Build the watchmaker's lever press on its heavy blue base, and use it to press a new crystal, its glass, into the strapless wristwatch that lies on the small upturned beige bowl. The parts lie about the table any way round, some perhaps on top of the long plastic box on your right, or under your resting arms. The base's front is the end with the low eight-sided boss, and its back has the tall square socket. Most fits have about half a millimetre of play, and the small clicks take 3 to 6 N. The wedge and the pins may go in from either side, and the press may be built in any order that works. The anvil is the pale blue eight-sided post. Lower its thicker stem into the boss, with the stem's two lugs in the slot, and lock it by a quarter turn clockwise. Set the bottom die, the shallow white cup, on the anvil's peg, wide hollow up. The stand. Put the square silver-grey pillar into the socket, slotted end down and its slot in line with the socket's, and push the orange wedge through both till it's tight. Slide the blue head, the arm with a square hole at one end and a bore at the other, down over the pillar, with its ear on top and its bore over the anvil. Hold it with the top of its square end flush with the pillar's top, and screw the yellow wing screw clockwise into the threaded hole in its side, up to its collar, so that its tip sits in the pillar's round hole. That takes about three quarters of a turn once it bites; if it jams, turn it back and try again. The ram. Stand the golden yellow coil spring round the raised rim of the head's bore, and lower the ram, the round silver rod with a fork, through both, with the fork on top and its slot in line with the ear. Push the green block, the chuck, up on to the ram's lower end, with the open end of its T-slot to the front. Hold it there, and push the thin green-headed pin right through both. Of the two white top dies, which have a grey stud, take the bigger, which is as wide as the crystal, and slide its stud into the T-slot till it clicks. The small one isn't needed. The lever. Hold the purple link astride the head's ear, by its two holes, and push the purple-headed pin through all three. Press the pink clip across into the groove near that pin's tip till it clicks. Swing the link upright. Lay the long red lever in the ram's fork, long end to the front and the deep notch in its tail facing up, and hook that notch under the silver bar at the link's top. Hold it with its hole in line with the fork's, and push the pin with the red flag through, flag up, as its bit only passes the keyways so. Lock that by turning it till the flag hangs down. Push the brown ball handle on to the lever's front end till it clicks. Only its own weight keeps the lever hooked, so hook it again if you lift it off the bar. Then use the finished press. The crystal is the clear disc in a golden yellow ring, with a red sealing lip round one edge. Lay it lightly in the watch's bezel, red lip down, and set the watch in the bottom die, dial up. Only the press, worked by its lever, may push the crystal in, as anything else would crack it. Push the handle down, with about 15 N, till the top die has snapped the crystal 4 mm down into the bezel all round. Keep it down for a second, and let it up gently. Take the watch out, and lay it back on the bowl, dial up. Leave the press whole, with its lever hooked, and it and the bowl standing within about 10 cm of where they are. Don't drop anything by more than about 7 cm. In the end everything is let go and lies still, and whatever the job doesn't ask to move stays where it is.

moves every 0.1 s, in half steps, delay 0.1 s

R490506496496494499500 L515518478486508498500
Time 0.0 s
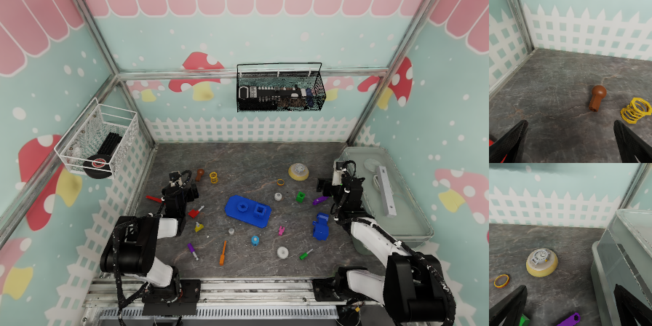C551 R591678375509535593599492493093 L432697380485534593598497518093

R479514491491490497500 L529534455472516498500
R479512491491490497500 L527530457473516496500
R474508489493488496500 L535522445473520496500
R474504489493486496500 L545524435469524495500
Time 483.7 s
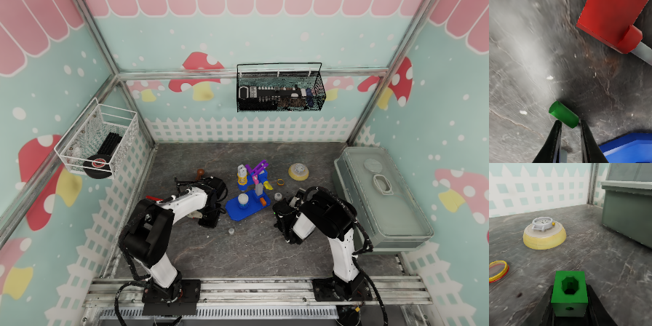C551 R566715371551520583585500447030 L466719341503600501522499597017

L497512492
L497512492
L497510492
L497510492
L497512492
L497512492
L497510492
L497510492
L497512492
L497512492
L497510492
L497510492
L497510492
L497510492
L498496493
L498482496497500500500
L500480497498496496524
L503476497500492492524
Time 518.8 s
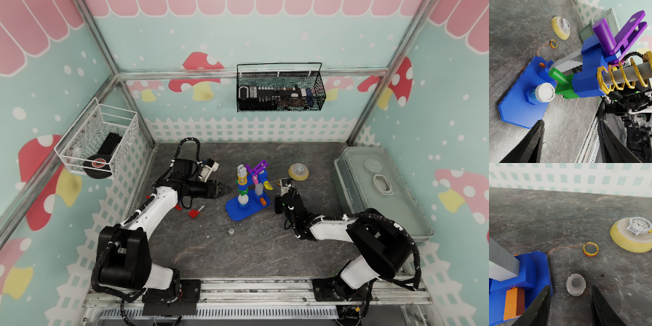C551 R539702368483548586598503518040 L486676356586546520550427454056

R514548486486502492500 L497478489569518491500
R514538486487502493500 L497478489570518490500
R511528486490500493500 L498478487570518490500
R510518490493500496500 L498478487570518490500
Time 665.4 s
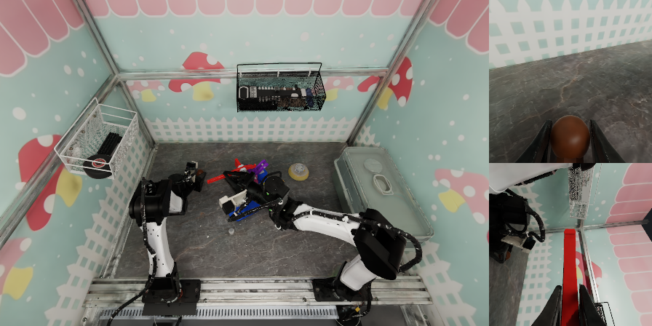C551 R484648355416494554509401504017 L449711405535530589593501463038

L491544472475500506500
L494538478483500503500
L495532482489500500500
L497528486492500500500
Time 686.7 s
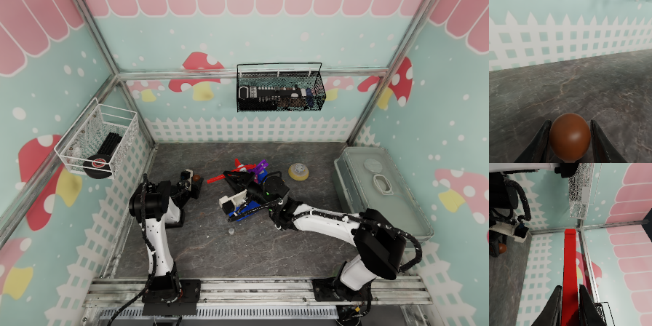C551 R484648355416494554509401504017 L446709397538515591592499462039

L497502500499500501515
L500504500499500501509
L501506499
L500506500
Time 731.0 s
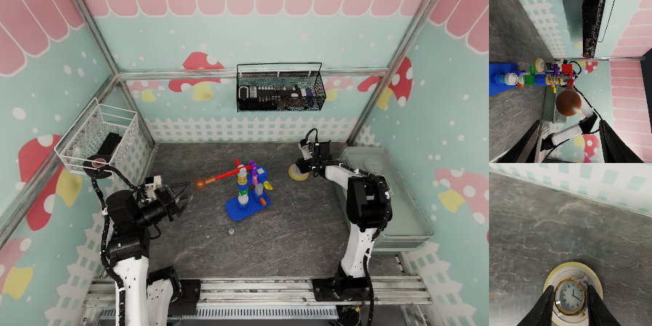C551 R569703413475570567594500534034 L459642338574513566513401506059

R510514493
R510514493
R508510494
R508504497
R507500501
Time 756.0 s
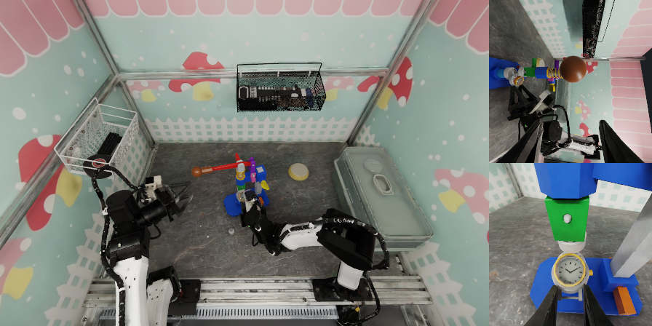C551 R501698356466535587594502535025 L459642338574513566513401506059

R504498473499494499500
R499498472497492497500
R497500472497490497500
R494500472497490497500
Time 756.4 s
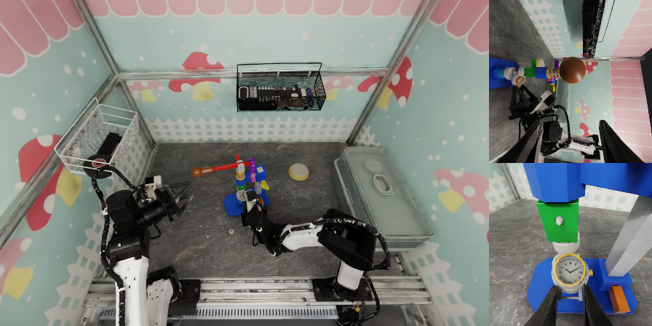C551 R502697356468534588594502533025 L459642338574513566513401506059

R494502472496490496500
R494502472496490496500
R494504475496492496500
R494512478494492494500
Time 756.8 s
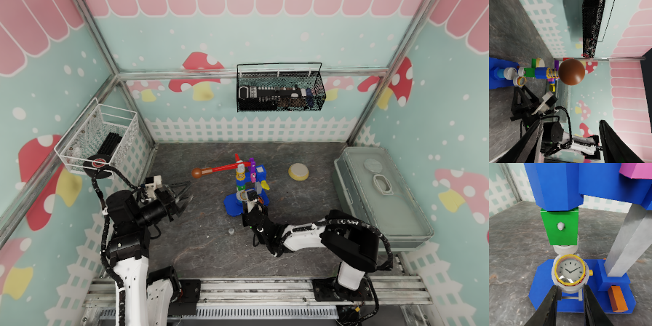C551 R503695355467533589594503533025 L459642338574513566513401506059

R494522483494492492500
R497524486494494492500
R497522489494494492500
R498520490494494494500
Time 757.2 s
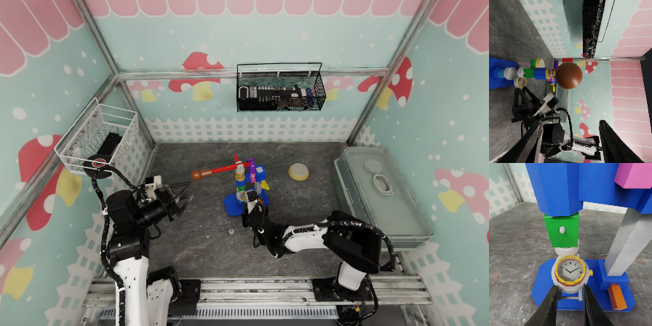C551 R502695354467533588594503534025 L459642338574513566513401506059

R498518493494496494500
R500514494496496496500
R500508497
R499504499
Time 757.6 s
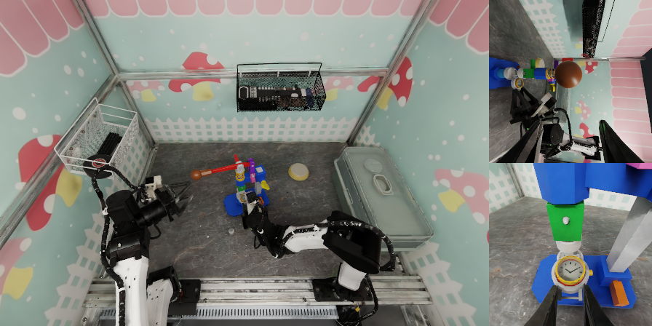C551 R502697353466536587593502536025 L459642338574513566513401506059

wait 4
R499498504
R496498507503500503500
R493498510
R493498513
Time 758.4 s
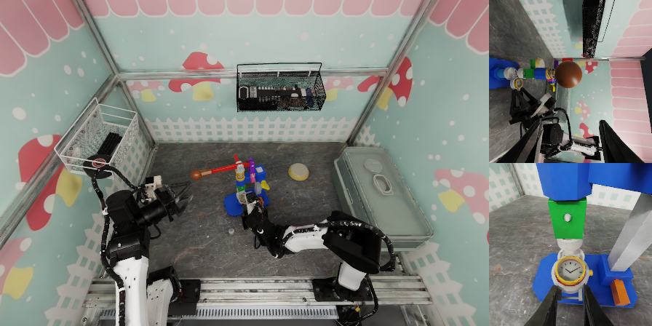C551 R502697353465536586593502537025 L459642338574513566513401506059

R490500516
R489502517504498501500
R489502520
R489498523
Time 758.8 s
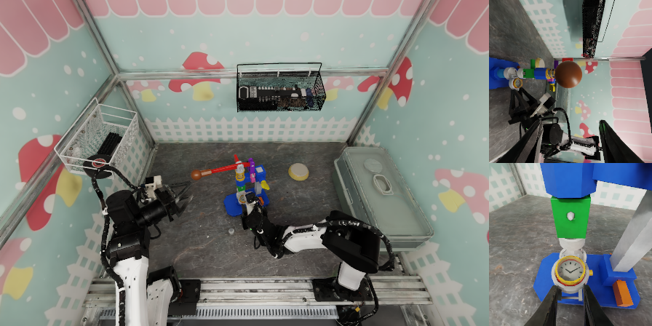C551 R501697353464536586593502538025 L459642338574513566513401506059

R491496524
R489496526
R489496526
R489496526
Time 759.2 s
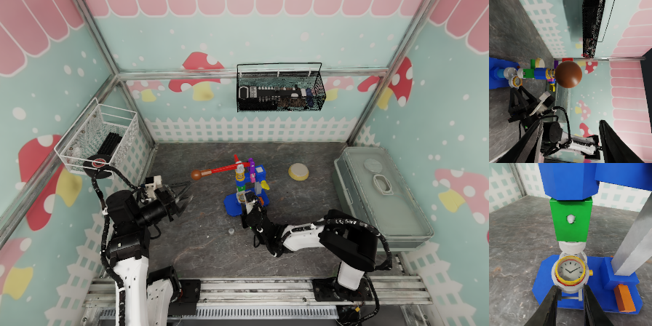C551 R501698355464536586592502538025 L459642338574513566513401506059

R489496526
R489496526
R489496526
R489496526
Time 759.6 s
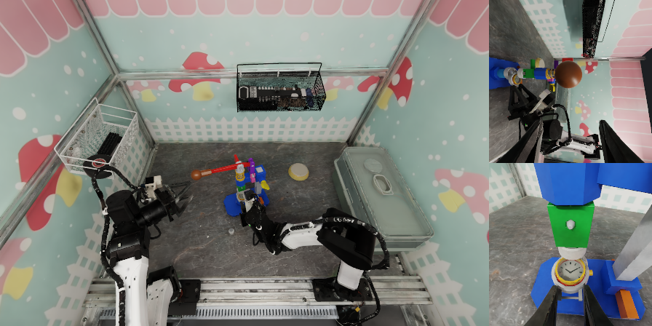C551 R500698356464536586592502538025 L459642338574513566513401506059

R489496526
R491496527
R492496523
R493496519
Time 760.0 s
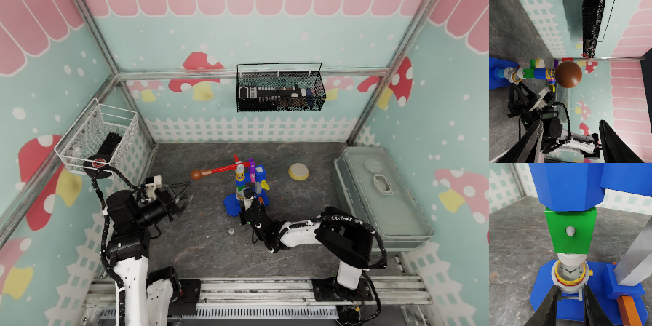C551 R499698358464536586592502538025 L459642338574513566513401506059

R493496516
R493496516
R493496516
R496496513
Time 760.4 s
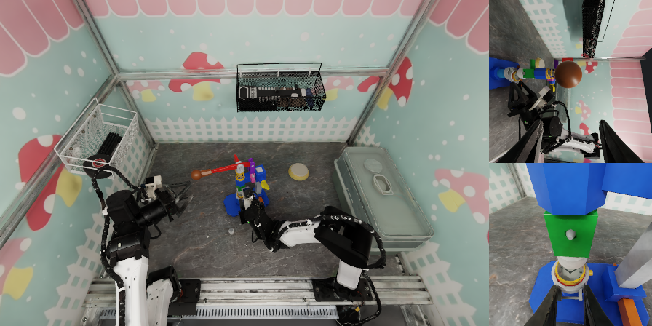C551 R499698359464536586592502538025 L459642338574513566513401506059

R497496509
R499496504
R497496503
hold
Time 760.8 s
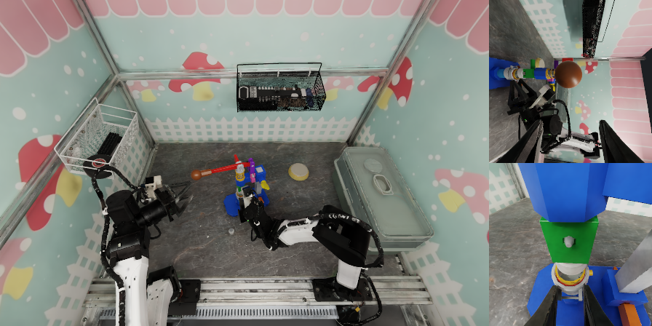C551 R499697360464535587593502538025 L459642338574513566513401506059

hold
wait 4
R503502500499502499500
R503502503
R503504503
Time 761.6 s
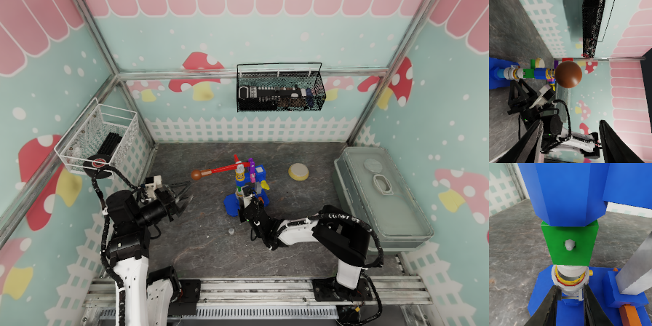C551 R498697360464534587593502538025 L459642338574513566513401506059

R504506501
R506508500
R506508500
R506506500
R504506498
R504506498
R504506498
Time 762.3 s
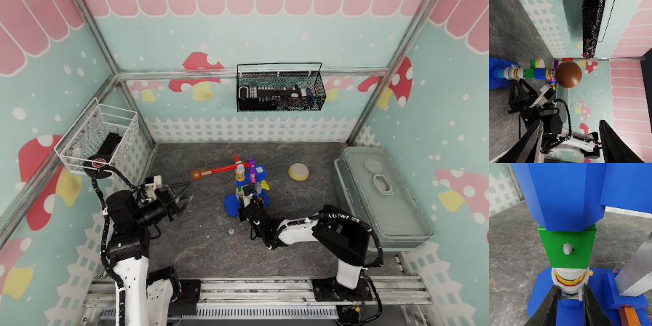C551 R499697361464534587593502537025 L459642338574513566513401506059

R501504499
R501504499
hold
hold
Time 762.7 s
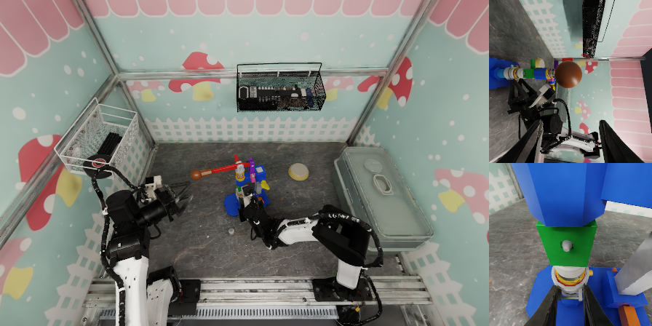C551 R499697361464535587593502537025 L459642338574513566513401506059

hold
R503502500
R503502500501502501500
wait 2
R503500500
hold
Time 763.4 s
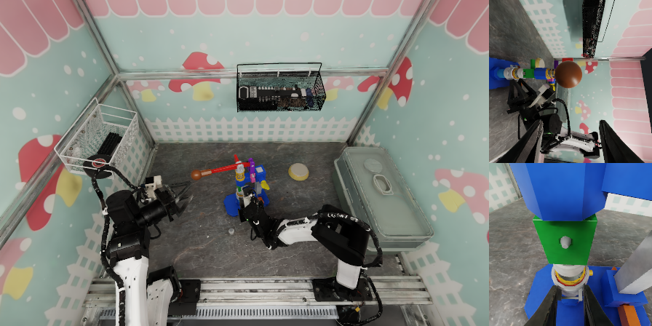C551 R499698361465535587593501537025 L459642338574513566513401506059

R501502499
R501504499
R499506499
R499504499
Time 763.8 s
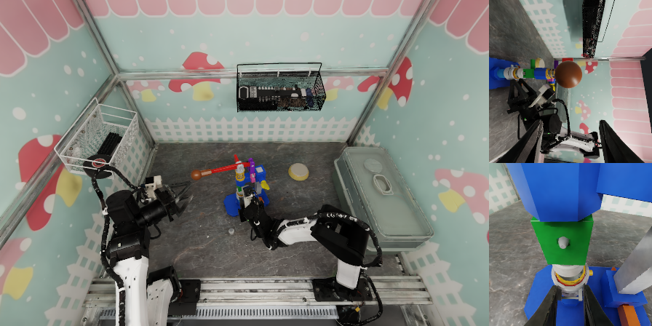C551 R499698361465534587593502536025 L459642338574513566513401506059

R499506499
R499504499
R499504499
R500504497
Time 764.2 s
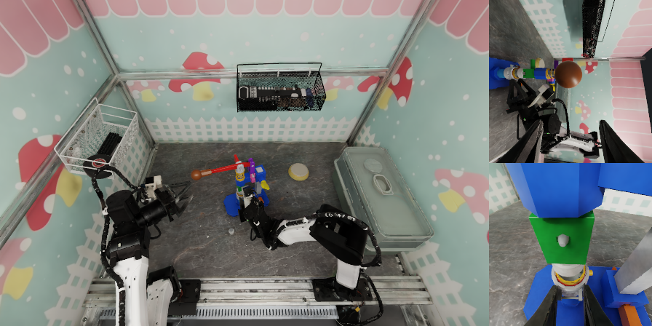C551 R499698361465534587593502536025 L459642338574513566513401506059

R500504497
R500504497
R500504497
R500504497
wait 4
R500502500499500499514 L497506503503498511500
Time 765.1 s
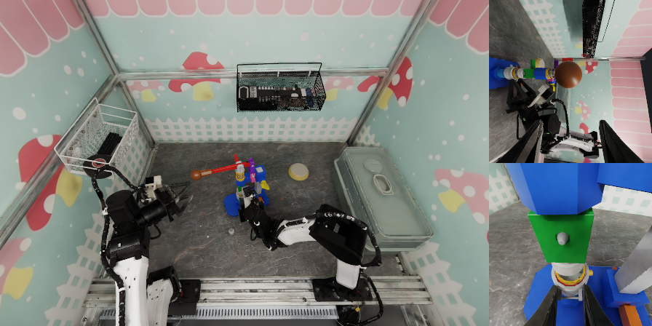C551 R499699361465534587593502536025 L459642338574513566513401506059

R501500499499500499512 L494512506506494522500
R501500499499500499508 L493510507509496537500
L492502509514496546500
R504498493 L492494509518500550500
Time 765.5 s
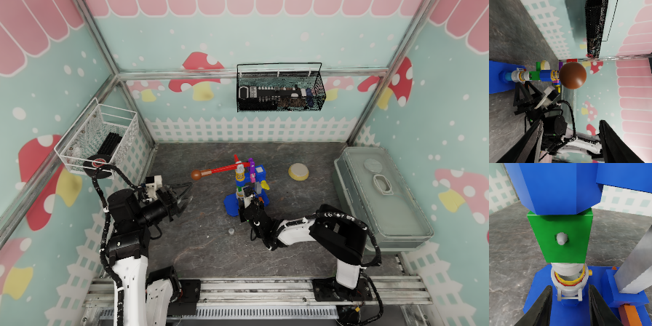C551 R499699361465534587593502536037 L459643338572519567522403503059

R508496486 L494498506518504553500
R516490471 L493502504517508552500
R520480458500502500500 L494502503517510552500
R516466452 L493502504517514552500
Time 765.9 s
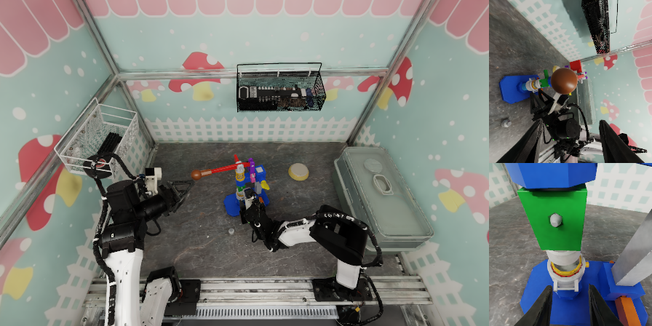C551 R501701360466536587593501536037 L459641339569528567542409495059

R512458453503500506500 L496502502520518552500
R509468470 L494500506520520549500
R508480486 L496500504520522549500
R506488497 L496500504518524545500
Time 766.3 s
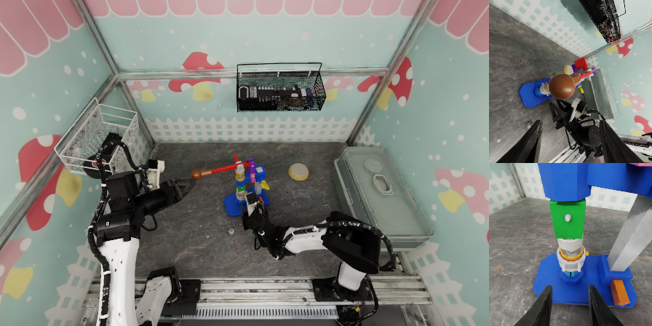C551 R502696352465534587593502536037 L458640341566539564562424481059

R506490497 L493498504519526543500
R503490497 L493500504521528539500
R503490497 L493500504519528538500
R501490499 L494498503519528535500
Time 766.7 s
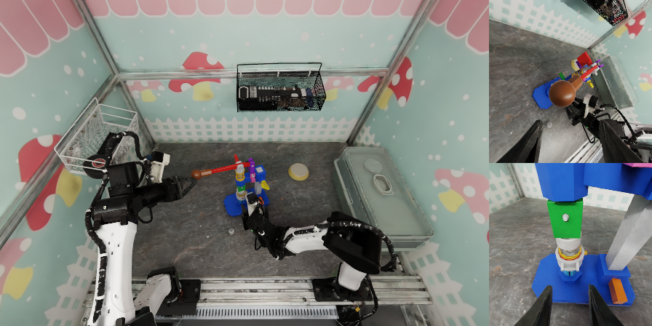C551 R503696352466535587593502536037 L458640343566546559572439467059

R501490499 L496496504519528532500
R500494497 L494498506521528531500
L493500504519530529500
L493500504520530528500
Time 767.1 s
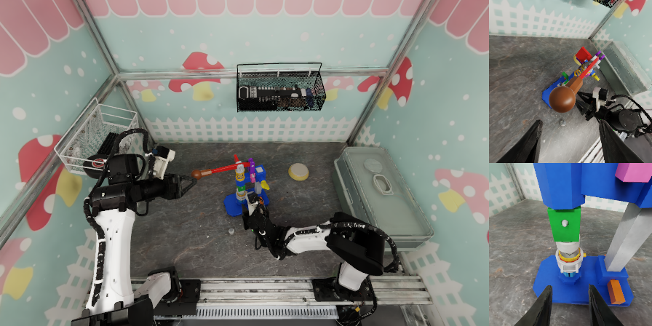C551 R503695352466534588593503536037 L458640345567550555574453453059

L493498504522532526500
L497498503522532524500
L499498504522532521500
L500496503522532518500
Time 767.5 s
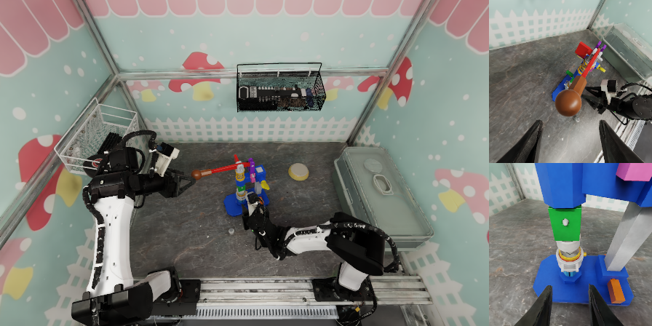C551 R503695352466534587593502536037 L457640347567555550572470437059

L501496501519530515500
L503494500519528512500
L504494498517528508500
L506494497516526507500
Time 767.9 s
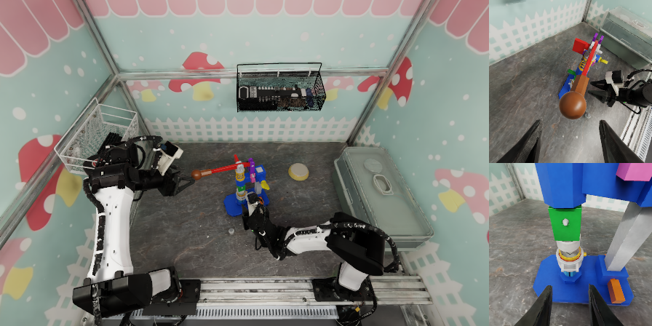C551 R503695352466534587593502536037 L456641349567557547566483427059

L506494497514524505500
L507494496514524505500
L507494496516522504500
L508496497514520502500
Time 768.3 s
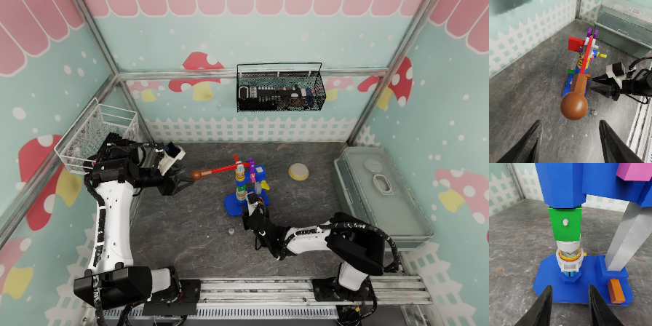C551 R503695352466534587593502536037 L456641350569557544558493419059

L507498498511518503500
L514506502503518506500
L523512508496516510500
L520510505493510507500
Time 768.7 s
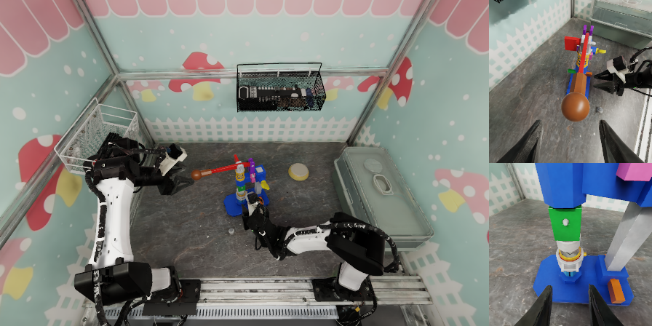C551 R503695352466534587593502536037 L457642351570558542550501414059

L520514502492508509500
L514514502492506509500
L516514504492506509500
L511512505492504506500
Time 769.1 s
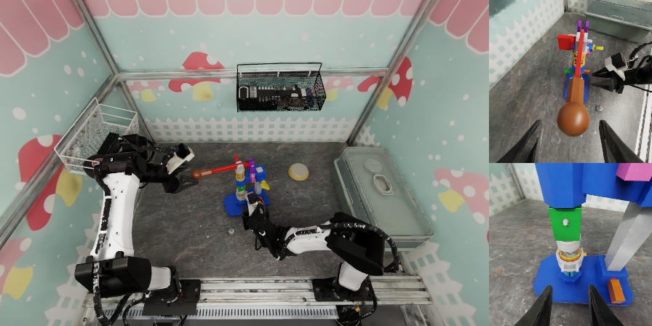C551 R503695352466534587593502536037 L460644352570561538546502411059

L511510503492502506500
L511506503493504504500
L514506502493504504500
L513506504492504503500
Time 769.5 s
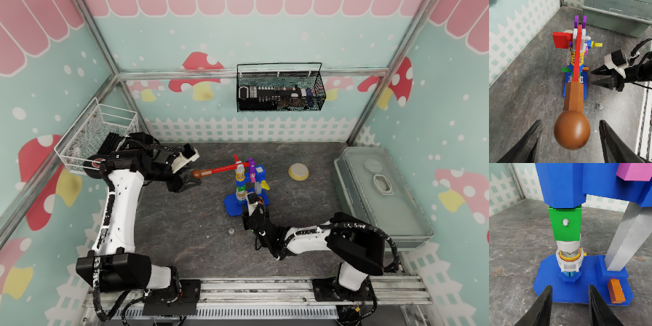C551 R503695352466534587593502536037 L462646353569564534542503409059

L508506500493502502500
L504502498493500502500
L501500496494498500500
L501500496493498499500
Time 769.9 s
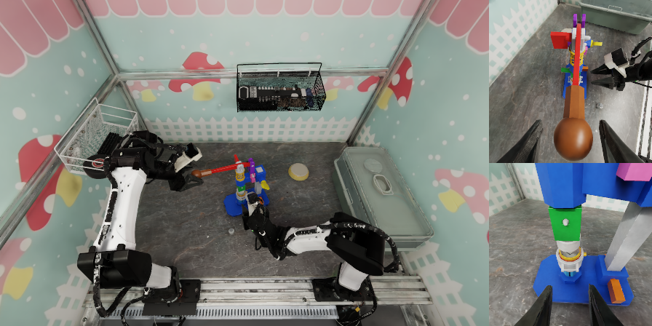C551 R503695352466534587593502536037 L464647353568566532541503409059

L501500496493500499500
L501500496493500499500
L501500496493500499500
L501502496
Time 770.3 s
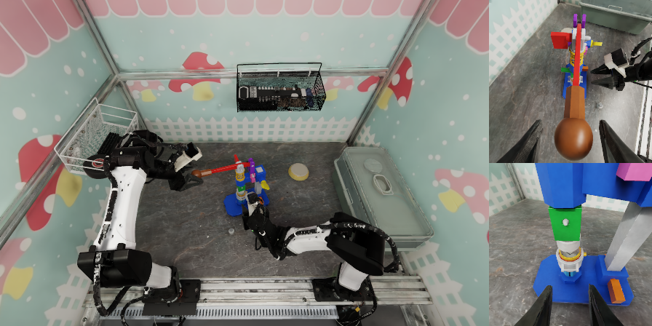C551 R503695352466534587593502536037 L464646353568566532541502409059

L501502496
hold
hold
hold
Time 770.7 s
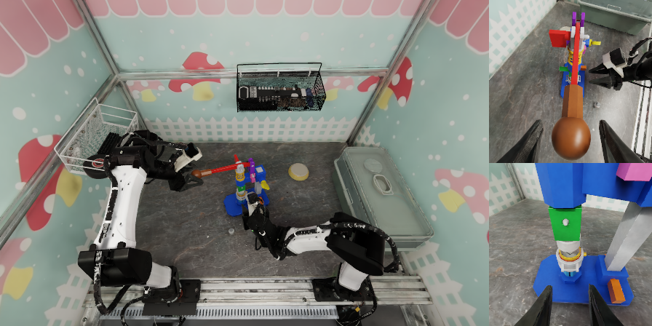C551 R503695352466534587593502536037 L464647353568567530541500409059

hold
L501498501503500500466
L501500501501500499466
L501500501501500499480
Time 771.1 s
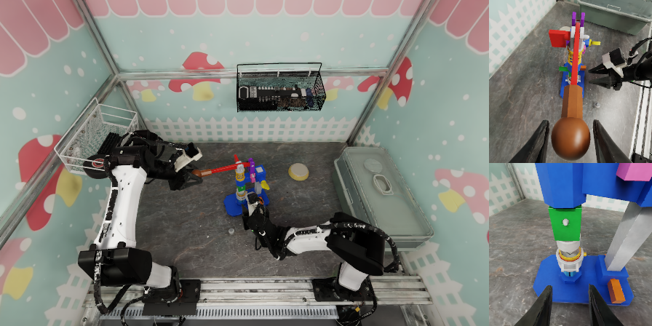C551 R503695352466534587593502536037 L464647353568567530541499409041

L501500501503500500489
L499502501501500501489
L497502503501498501489
L492516500497498511490
L487530499495496520490
L486542498489496529490
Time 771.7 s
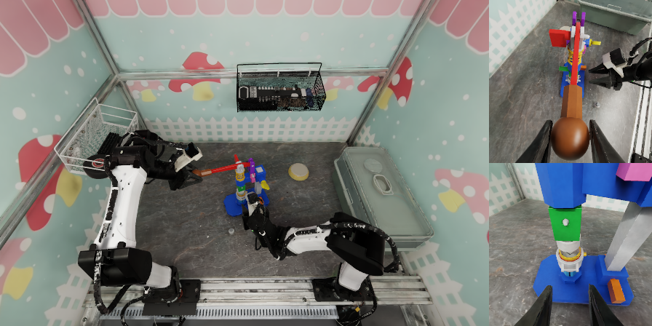C551 R503695352466534587593502536037 L464647353567567530541500409037

L482552496487496534490
L480560498483494539490
L479568496478494540490
L479572496477494542490
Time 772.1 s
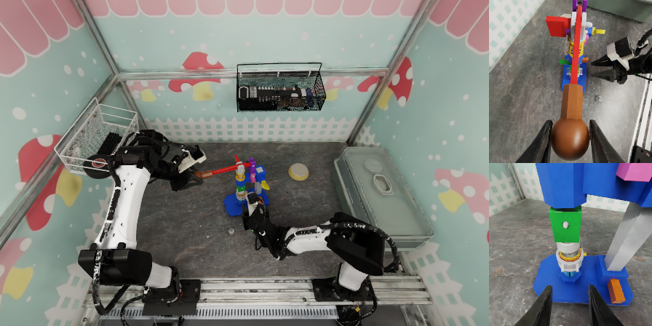C551 R503695352466534587593502536037 L464650353560575529541502409037

L479572496475494540490
L482560496480496533490
L483552495482496530490
L484548496484496526490
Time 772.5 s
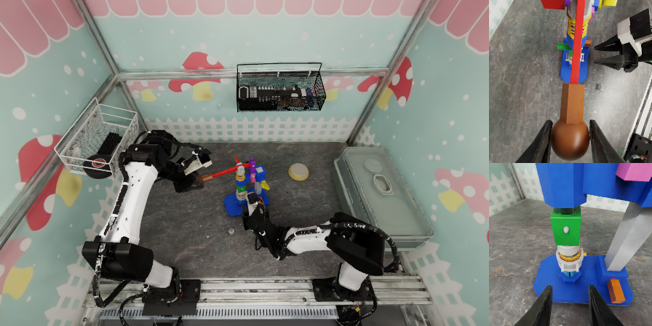C551 R503695352466534587593502536037 L463657352549584524541502409037

L487538496486498523490
L486538495485498519490
L486538492485498516490
L484538490485498516490
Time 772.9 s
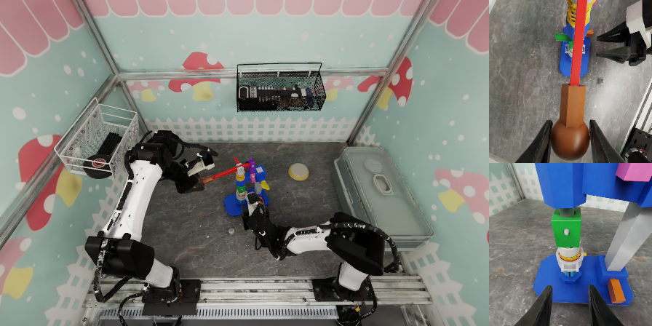C551 R503695352466534587593502536037 L463660352543588521541501409037

L486540489485498516490
L484540488483498515490
L487536488485498513490
L487534488485498510490
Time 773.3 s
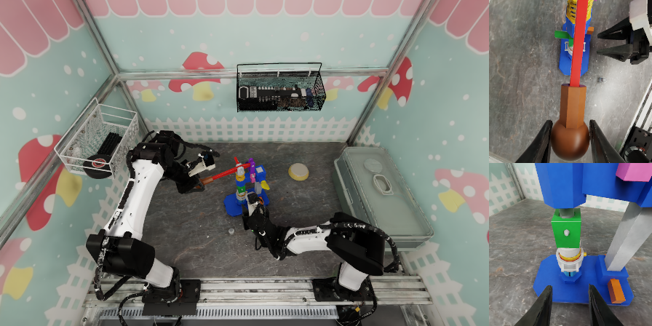C551 R503695352466534587593502536037 L463661352541589520541501409037

L488532489486498509490
L488532489488498510490
L487532488488498510490
L487532488488498510490
L486532489488498510490
L488528489489500509490
L488524492489500509490
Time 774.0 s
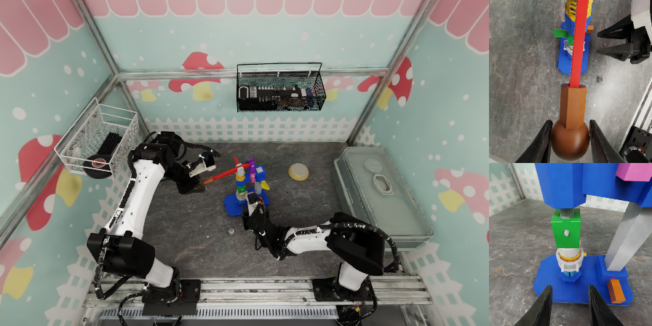C551 R503695352466534587593502536037 L463663352541589519542500409037

L488522492492500509490
L488518492492498509490
L488516492493498507490
L487514493493498507490
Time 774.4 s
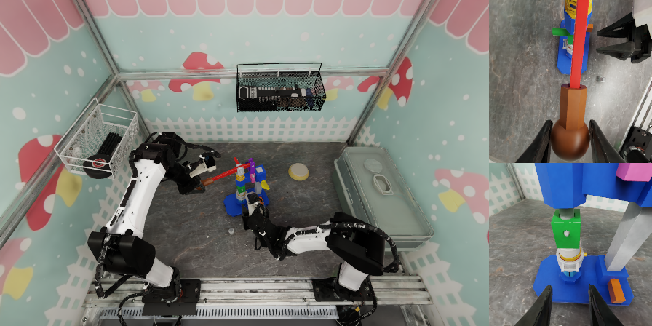C551 R503695352466534587593502536037 L463664352541590518541499409037

L488512492493498507490
L488510492493498507490
L488506492496498507490
L490502493
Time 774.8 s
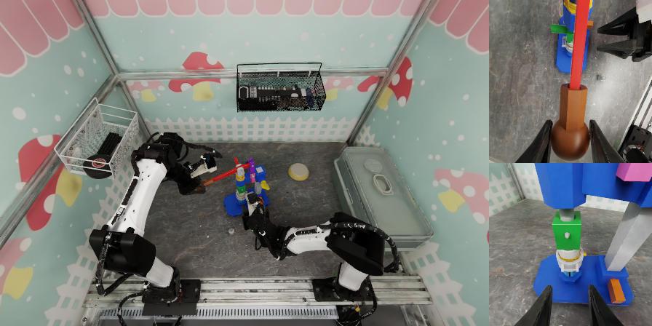C551 R503695352466534587593502536037 L463665352540590516541498409037

L493500493
L493498493
L494498494
L494498494
L494498494
L494498494
L496498496
L496498496
